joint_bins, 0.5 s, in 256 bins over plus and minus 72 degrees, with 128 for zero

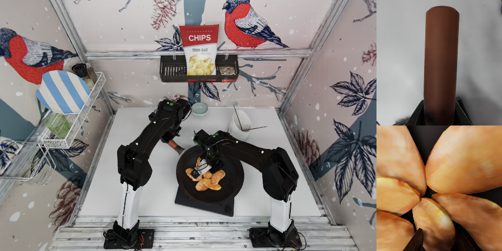R joints 43 112 89 -64 1 -85, 281 -51 75, 2 2 -100, 79 62 3, 36. L joints -28 122 126 -91 -21 -80, 392 162 182, 20 29 -94, 80 -60 -2, 31. Camera -119 51 884, 64 0 -77, -1 -100 -1

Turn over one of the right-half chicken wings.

128 131 133 121 127 128 45 128 128 128 128 128 128 70
